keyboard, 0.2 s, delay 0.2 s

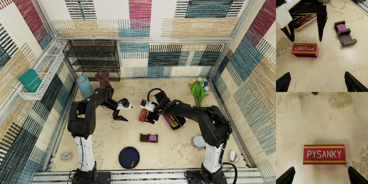R 57 818 472, -59 78 20, 35 2 94, 92. L -67 777 458, 79 59 -15, -27 11 -96, 92. Camera 875, -1 77 63, 100 1 0

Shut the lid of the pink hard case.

R> d19 r20 w3 e3 L> d10 f1 w8
